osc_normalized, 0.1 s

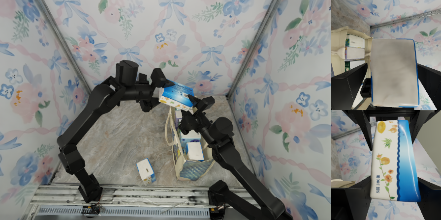R 281 -125 432, 81 55 19, 4 -39 92, 52. L 302 -51 461, 43 -83 -37, 4 -39 92, 86. Camera -126 -51 867, 63 1 -77, 3 -100 1

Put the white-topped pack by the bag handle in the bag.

[0.002, 0.000, -0.004, 0.007, 0.012, -0.003, 0.73, 0.001, -0.001, -0.002, 0.000, 0.000, 0.000, -0.99]
